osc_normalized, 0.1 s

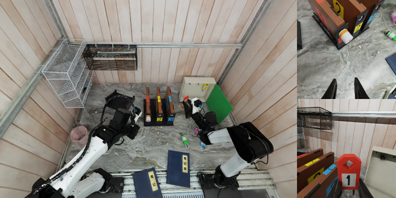R 403 -170 203, 91 41 9, 40 -91 9, 29. L 250 136 187, 50 -44 -75, -61 -79 6, 27. Camera -106 90 878, 62 -3 -78, -4 -100 1

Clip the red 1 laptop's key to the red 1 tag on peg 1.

[0.068, -0.038, -0.054, 0.012, 0.033, -0.070, 1.00, 0.000, 0.008, -0.008, 0.006, -0.015, 0.010, 0.41]
